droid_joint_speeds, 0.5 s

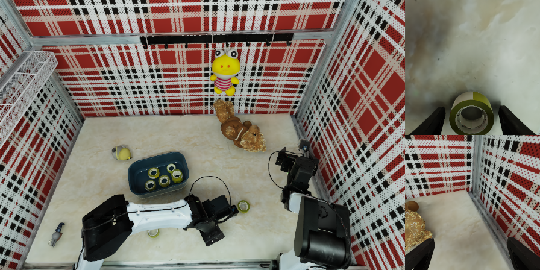R joints -16 90 31 45 4 -1, 414 -433 151, 91 -34 -24, -34 -94 4, 86. L joints -67 117 79 -37 -1 0, 171 -95 17, 10 -22 -97, -92 -39 -1, 64. Camera -101 -70 904, 63 1 -78, -1 -100 -1

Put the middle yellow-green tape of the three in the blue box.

[0.00, 0.00, 0.00, 0.00, 0.00, 0.00, 0.00, 0.00, 0.01, 0.02, -0.02, 0.00, 0.00, 0.68]
